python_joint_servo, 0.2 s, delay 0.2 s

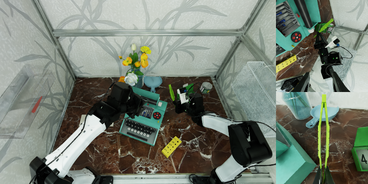R joints 13 99 50 15 -14 4, 436 -157 97, 72 42 -55, 39 -90 -18, 7. L joints -32 77 75 -34 17 -89, 302 44 286, 47 -68 -57, 47 -35 81, 40. Camera -79 74 873, 61 0 -79, 0 -100 0
right.servo_j([0.236, 1.720, 0.867, 0.259, -0.244, 0.066])
right.gripper.move(0.007)
left.servo_j([-0.565, 1.342, 1.315, -0.597, 0.295, -1.546])
left.gripper.move(0.040)

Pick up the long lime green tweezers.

right.servo_j([0.285, 1.667, 0.731, 0.744, -0.435, -0.372])
right.gripper.move(0.000)
left.servo_j([-0.568, 1.335, 1.310, -0.595, 0.295, -1.541])
